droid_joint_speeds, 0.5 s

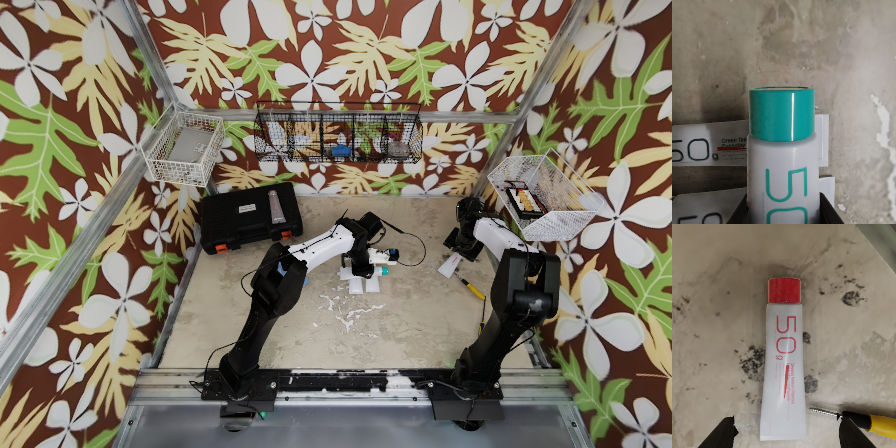R joints -7 106 78 -46 11 33, 394 -384 89, 24 -23 -94, -67 -74 1, 59. L joints -44 128 107 -56 15 44, 323 -62 73, -2 -33 -94, -100 0 2, 35. Camera -126 51 886, 63 -1 -78, 0 -100 1

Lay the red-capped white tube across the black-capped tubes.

[-0.06, 0.28, -0.08, 0.36, -0.01, -0.01, 0.36, 0.02, 0.12, -0.02, 0.13, 0.00, 0.02, 0.67]
